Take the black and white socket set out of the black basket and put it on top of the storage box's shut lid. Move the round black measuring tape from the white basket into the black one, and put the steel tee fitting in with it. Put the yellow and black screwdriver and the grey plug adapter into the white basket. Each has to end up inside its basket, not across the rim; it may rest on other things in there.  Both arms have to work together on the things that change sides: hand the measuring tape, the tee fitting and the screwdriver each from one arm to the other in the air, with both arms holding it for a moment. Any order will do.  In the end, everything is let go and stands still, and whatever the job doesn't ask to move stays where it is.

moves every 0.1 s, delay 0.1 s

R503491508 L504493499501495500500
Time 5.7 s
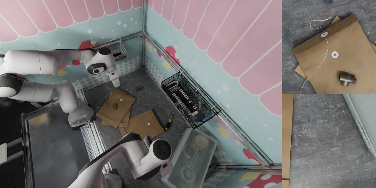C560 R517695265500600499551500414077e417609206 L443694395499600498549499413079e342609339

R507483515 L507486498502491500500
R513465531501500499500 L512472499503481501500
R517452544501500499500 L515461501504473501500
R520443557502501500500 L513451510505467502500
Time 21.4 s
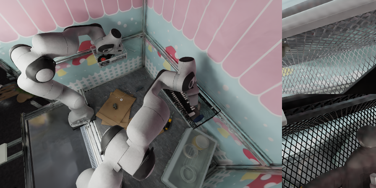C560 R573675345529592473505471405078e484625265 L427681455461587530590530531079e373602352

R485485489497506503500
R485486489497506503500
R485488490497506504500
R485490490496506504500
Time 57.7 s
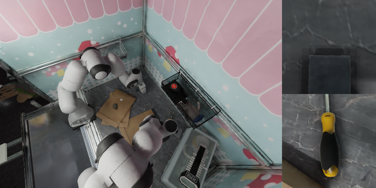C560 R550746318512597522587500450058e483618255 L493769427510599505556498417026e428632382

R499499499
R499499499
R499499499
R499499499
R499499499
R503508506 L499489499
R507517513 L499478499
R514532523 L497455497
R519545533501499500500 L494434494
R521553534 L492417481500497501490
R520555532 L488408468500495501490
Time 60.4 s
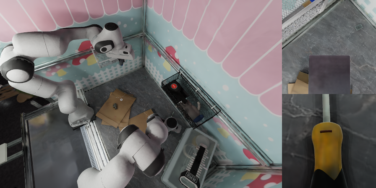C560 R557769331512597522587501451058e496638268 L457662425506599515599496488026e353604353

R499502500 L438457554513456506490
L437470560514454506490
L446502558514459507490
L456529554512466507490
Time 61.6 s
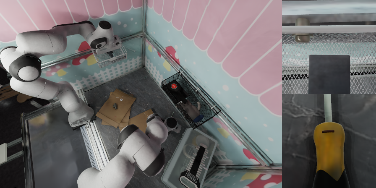C560 R557770331512597522587501451031e496638268 L432676452487595527590500544026e359603352

R501501499500500500470 L490521509504497503490
R501501499500500500470 L491518509505497503490
L492517509505497503490
L492518508505497502490
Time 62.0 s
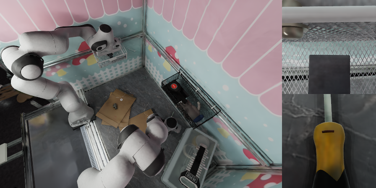C560 R557770331512597522587501451031e496638268 L431681454487595527590500544026e360602353

L492515507504497502490
L492512506504497502490
L492508506504497503490
L493506506504497502490
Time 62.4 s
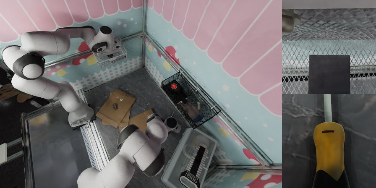C560 R557770331512597522587501451031e496638268 L431683454487595527590500544026e361602354

L493506506504497502490
L493506506504497502490
L494506505504497502490
L496505503502498502490
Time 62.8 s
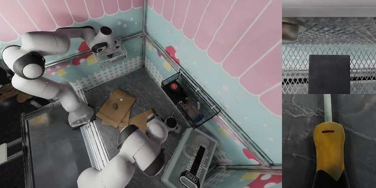C560 R557770331512597522587501451031e496638268 L429684455485594529589500546026e361602354

L498503501
hold
hold
hold
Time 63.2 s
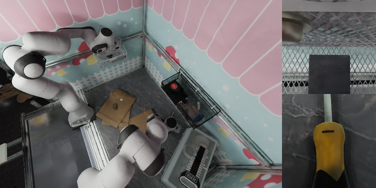C560 R557770331512597522587501451031e496638268 L429685455484594530588500547026e361602355

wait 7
R500491498 L500498500500500500523
R500480498 L500498500500500500523
R496458493 L500498500500500500522
R492435488500499500490
R478416480499494500490 L502491498
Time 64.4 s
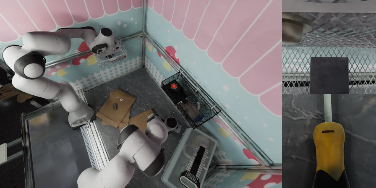C560 R558767332513596523587500450031e494634266 L429685455484594530588500547049e361602354

R461404471498489500490 L503484495
R445401464498484499490 L506466489
R435404458497479499490 L507451482
R432408454497474498490 L509439476
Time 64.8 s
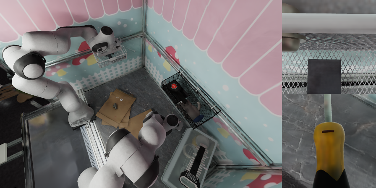C560 R551744330512596525592499461031e483620256 L430678455482593532588501547048e360602353

R433411451496471498490 L511434472
R439411450496466498490 L516432466494511499500
R443411450497462498490 L521432462491521500500
R451409454498458499490 L531441456487534502500
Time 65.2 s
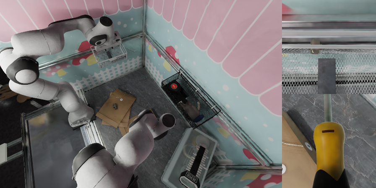C560 R538723322507597525599496487031e467608243 L433661450482593533590501544048e357603349

R456407458499455500490 L539449452485542503500
R463406468500454502490 L548464447484547503500
R468405478501453504490 L554476443484549503500
R474407501503453506490 L560488439485550503500
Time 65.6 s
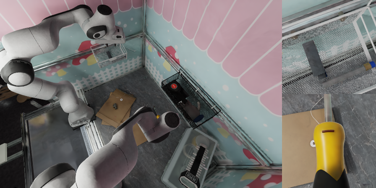C560 R529695312495598521593497537031e448602229 L447644435493596528600508499048e354604350

R479410521504453507490 L563496436486551503500
R487426543505455508490 L566503434487551503500
R495440557504458509490 L568507432487551503500
R501461557504466509490 L568508430488551502500
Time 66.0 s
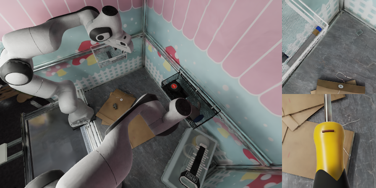C560 R525670320483597519569498572031e448602228 L464643416502598520586509450048e356603352

R505476552503473509490 L567508430489551500500
R502488534502482507490 L564507428491551498500
R497491518501488506490 L560505427491552497500
R491489506501492504490 L554503424492552495500
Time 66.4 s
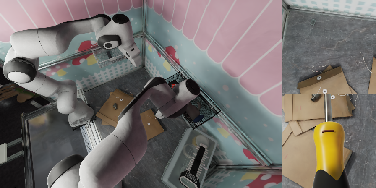C560 R530668333475596516555500584031e458604237 L483645394510599510550504414048e362602355

R486485499501494503490 L549501423492552494500
R484483496502495503490 L543500422493551492500
R483484496502495503490 L539500421494551491500
R485486496502496502490 L533502421495550490500
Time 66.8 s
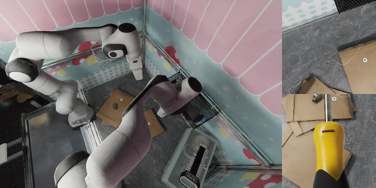C560 R529667334473595515552501585031e460605238 L495645371519598499501499400048e366602356

R488489496502498502490 L529504421496549488500
R492493496 L522506433496541489500
R496498496 L516508444496534491500
R498502497 L508508465497522494500
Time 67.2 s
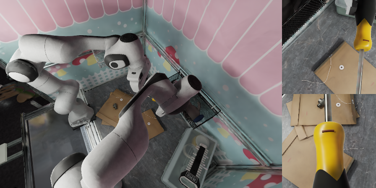C560 R526663333472595516550501587031e459604237 L503646350527596489459500409048e368602356

R499505498 L503507481497513497500
R499505499 L501505491496507498500
R499504499 L500504494496505499500
L499504494496504499500
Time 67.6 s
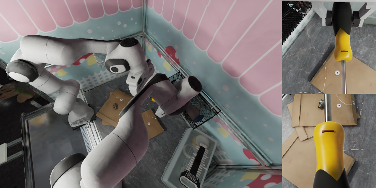C560 R526665333471594515550502587031e459604237 L504646347528595487452502413048e369602356

L499504494496504499500
L499504496496503500500
L499502498
hold
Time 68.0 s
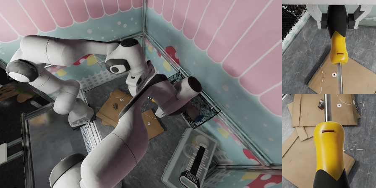C560 R526665333471595516550501586031e459604237 L504647346527595483449499414048e369602356

hold
L500499498
hold
hold
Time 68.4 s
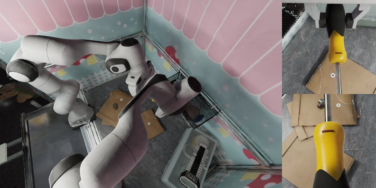C560 R526665333472595516550501586031e459604237 L504647346527595482448499414048e369602357

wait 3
L501508495
L502517490
L504526488
L506532487
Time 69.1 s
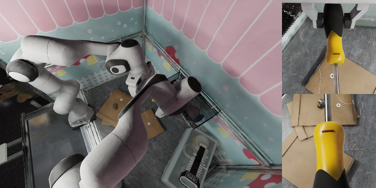C560 R526665333472595516550501586031e459604237 L504650344527594482448499415048e370602356

L507531489
L507527492
L507522493
L507519494
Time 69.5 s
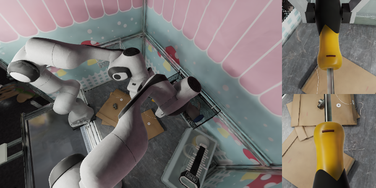C560 R526665333472595516550501586031e458604237 L505658342527595482448499415048e371602356

L505513495
L503508496
L502505497501499500460
L502503497501499500460
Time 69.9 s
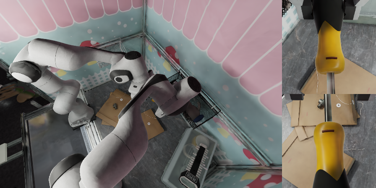C560 R526665333472595516550501586031e458604237 L506661342527595482448499415033e373602356

L502502497501499500468
L502503498501499500490
L502502499501499500494
L501502499501499500494
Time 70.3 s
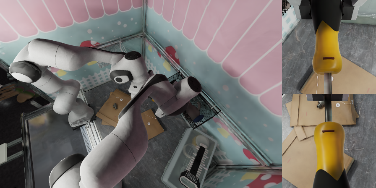C560 R526665333472595516551500586031e458604237 L506661341527595482448499415007e373602356

L501502499501499500494
L501502499
L501502499
hold
R499499501
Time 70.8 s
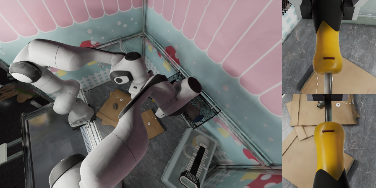C560 R526665332472595516551501586031e459604237 L507661341527594482449499414007e373602356

R499498502
R499498502
R499498502
R499498502
R499498502
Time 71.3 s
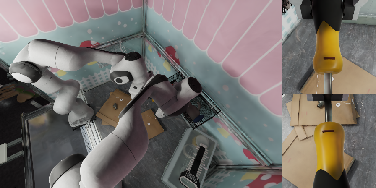C560 R526665332472595516551501586031e459604237 L507661341527595483449499414006e373602356

R499498502
R499498502
R499498502
R499498502
R499498502500500500537
R499498502500500500537
R499499501500500500535
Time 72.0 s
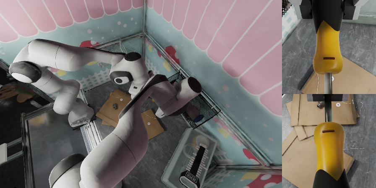C560 R525664333472595516550500587053e458604237 L507662340527595483448499414006e373602355

R503501498500501500514 L500498502
R506505495 L499495504
R506506494 L498493504
R506506495 L498493504
